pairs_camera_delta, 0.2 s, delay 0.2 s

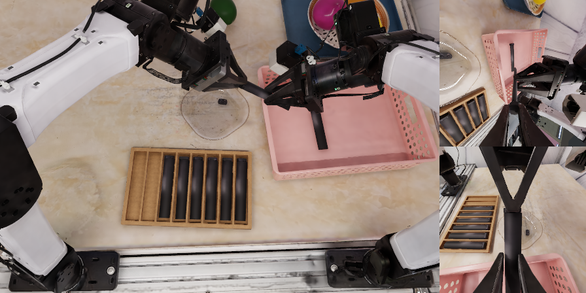R 102 -104 651, -84 19 51, 2 -93 37, 20. L 32 -122 612, 75 26 61, 67 -30 -68, 10. Camera 710, 1 -36 -93

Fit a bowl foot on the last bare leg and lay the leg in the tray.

R: position x=-15 y=-8 z=-27 rotation rx=+2.8 ry=-7.6 rz=-0.8 grip=-20 | L: position x=-2 y=+7 z=-2 rotation rx=-0.5 ry=-2.0 rz=+1.1 grip=-10
